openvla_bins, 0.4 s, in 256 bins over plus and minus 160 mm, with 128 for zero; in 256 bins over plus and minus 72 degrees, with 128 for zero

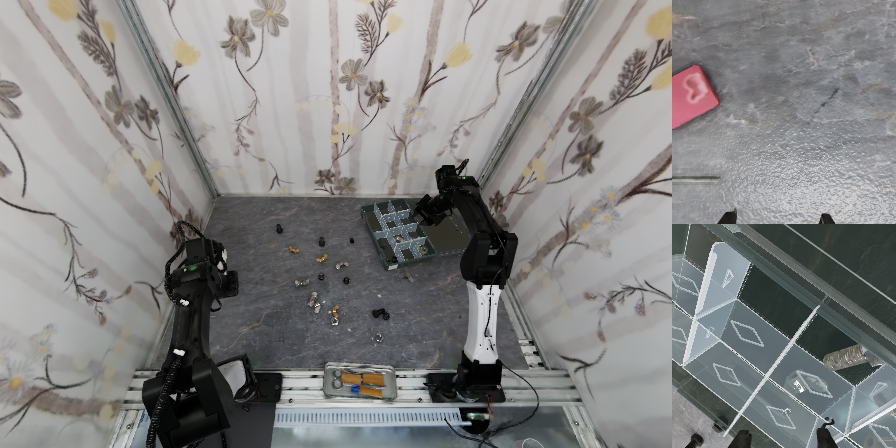R 301 -17 1008, -33 39 86, 66 75 -9, 28. L -321 188 806, -7 30 95, 98 -13 12, 40. Camera 884, 2 -63 -77

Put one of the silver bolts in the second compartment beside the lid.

127 132 131 142 106 75 77 128 128 128 128 128 128 106
